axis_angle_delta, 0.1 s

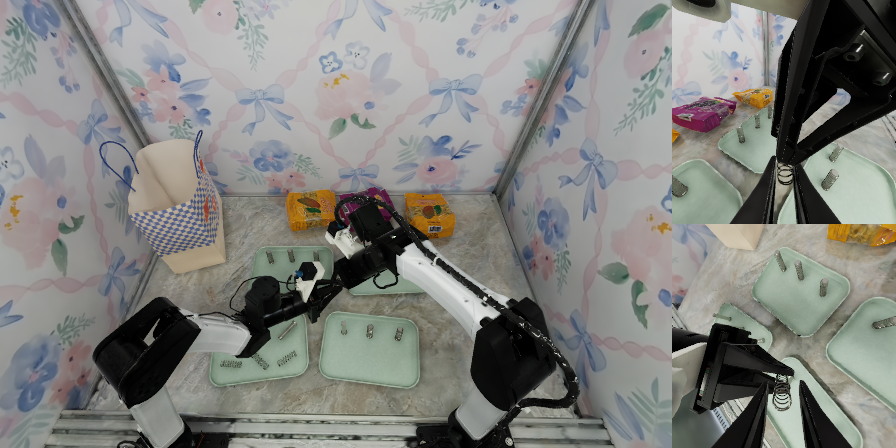R 322 -55 179, 21 52 -83, 60 -74 -31, 32. L 315 -43 146, 44 -89 -13, -89 -45 8, 17. Camera -103 -56 878, 64 1 -76, -3 -100 -3

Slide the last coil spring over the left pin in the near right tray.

right position: 0.0 0.2 0.1; rotation: -0.24 0.67 0.71 0.7; gripper: 3.3
left position: -0.1 0.0 0.2; rotation: -0.81 -0.53 -0.25 0.8; gripper: 0.0
